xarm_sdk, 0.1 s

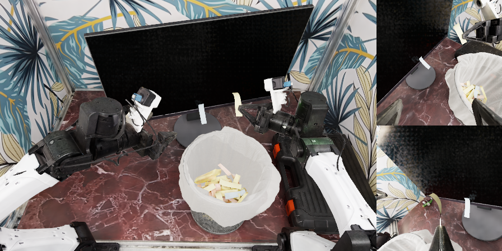R 311 -158 328, 56 82 -12, 70 -54 -47, 0. L 219 65 361, 65 -65 -39, -71 -71 0, 92. Camera -208 -12 867, 65 1 -76, 1 -100 0
right.set_servo_cartesian([311.2, -158.4, 328.5, -104.7, -61.1, -21.2])
right.set_gripper_position(4)
left.set_servo_cartesian([218.9, 65.2, 360.8, -179.7, -66.7, -45.4])
left.set_gripper_position(844)

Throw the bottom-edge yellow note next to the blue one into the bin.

right.set_servo_cartesian([268.5, -152.5, 338.0, -117.7, -63.7, -12.6])
right.set_gripper_position(0)
left.set_servo_cartesian([218.8, 65.3, 360.7, -179.7, -66.7, -45.4])
left.set_gripper_position(846)
